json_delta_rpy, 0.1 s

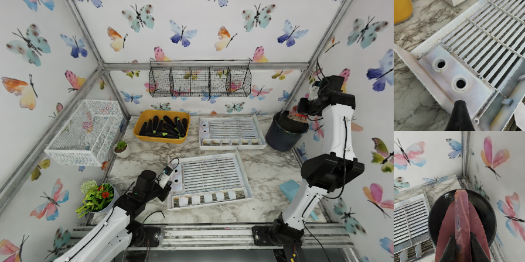R 496 -488 301, 64 -24 -73, -35 -94 0, 17. L 213 176 71, 56 -46 -69, -63 -77 0, 0. Camera -53 42 802, 63 0 -77, -1 -100 0

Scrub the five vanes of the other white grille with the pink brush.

{"right": {"position": {"x": 3.7, "y": -1.3, "z": -15.3}, "rotation": {"roll": 0.6, "pitch": 1.7, "yaw": 0.0}, "grip": 0.00}, "left": {"rotation": {"roll": 0.0, "pitch": -0.2, "yaw": 0.0}}}
